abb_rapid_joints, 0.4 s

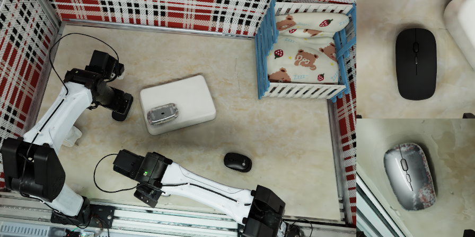R joints 73 115 100 -75 0 8, 115 65 106, 0 1 -100, 90 -43 0, 80. L joints -8 101 79 -56 1 6, 369 247 105, 21 -5 -98, -25 -97 0, 82. Camera 36 7 919, 34 2 -94, 10 -100 2
T_ROB_R: MoveAbsJ [73.3,115.1,100.0,-74.7,0.2,7.6], vmax, fine, tool0;
T_ROB_R: g_MoveTo 80.4;
T_ROB_L: MoveAbsJ [-8.1,100.8,79.3,-56.1,1.5,5.7], vmax, fine, tool0;
T_ROB_L: g_MoveTo 81.8;

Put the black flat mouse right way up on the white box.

T_ROB_R: g_MoveTo 79.6;
T_ROB_L: MoveAbsJ [-8.7,115.1,91.1,-62.9,0.6,3.8], vmax, fine, tool0;
T_ROB_L: g_MoveTo 80.7;
